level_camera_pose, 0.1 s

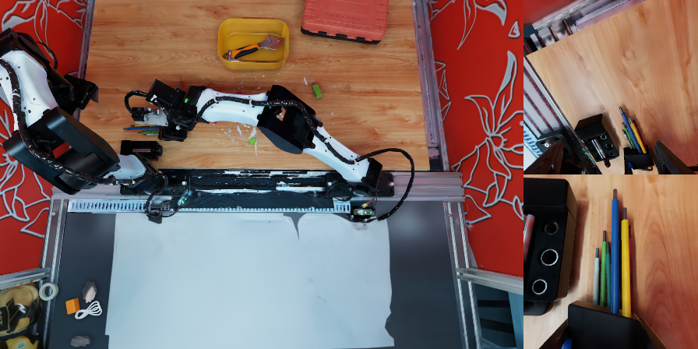R -294 826 302, -58 81 -3, -4 1 100, 55. L -467 701 305, -7 100 -2, 38 5 92, 78. Camera 843, 0 98 19, 100 0 0
R427707325442581497496501600055 L383675326493600498538505592078

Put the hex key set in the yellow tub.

R431701325444583495495502600014 L383675326493600497538505592078
